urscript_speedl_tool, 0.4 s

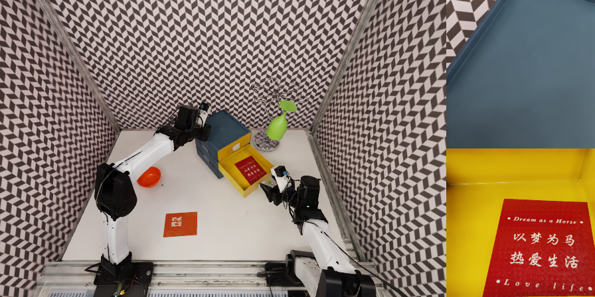R 172 712 415, -55 36 75, 80 0 59, 59. L -79 635 642, 39 57 72, 88 0 -48, 5. Camera 870, -1 77 64, 100 1 0

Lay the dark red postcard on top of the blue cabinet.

speedl(in_tool([0.145, 0.009, 0.038, -0.14, -0.58, -0.11]), a=5) # right
rq_move(105) # right
speedl(in_tool([0.000, 0.000, 0.000, 0.00, 0.00, 0.00]), a=5) # left
rq_move(242) # left
